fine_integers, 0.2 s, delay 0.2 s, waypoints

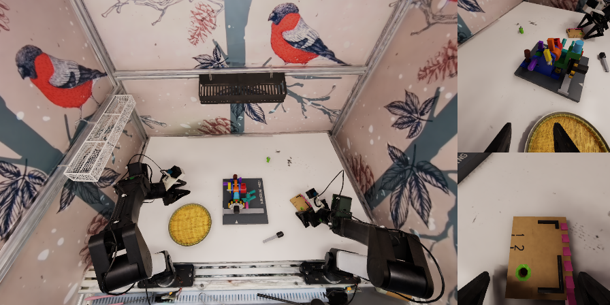R 251 -281 18, 60 36 -72, 49 -87 -2, 88. L 279 241 185, 37 -77 -52, -90 -44 1, 42. Camera -119 63 883, 64 0 -77, -2 -100 -1
25107,-28112,1812,-26443,-6758,-10663,8824,27898,24066,18457,20015,-12448,11175,4170

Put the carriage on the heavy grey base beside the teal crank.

26259,-28193,1375,-26544,-6503,-10873,8858,27868,24081,18424,20083,-12459,11110,4227
